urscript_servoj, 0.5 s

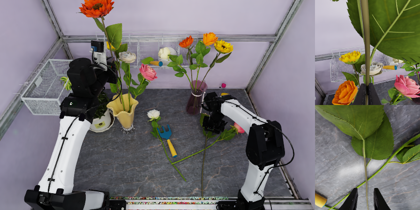R joints 15 110 88 -69 0 33, 343 -209 83, -1 0 -100, -31 -95 0, 27. L joints -7 76 93 -20 4 4, 410 238 494, 98 -21 -4, -21 -98 -6, 1. Camera -139 64 889, 64 0 -77, 0 -100 0
servoj([0.2676, 1.9167, 1.5362, -1.2019, 0.0051, 0.5692]) # right
rq_move(179) # right
servoj([-0.1230, 1.3214, 1.6311, -0.3444, 0.0777, 0.0719]) # left
rq_move(251) # left

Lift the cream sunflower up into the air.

rq_move(181) # right
servoj([-0.1369, 1.3080, 1.3611, -0.1615, 0.1058, 0.1174]) # left
rq_move(255) # left
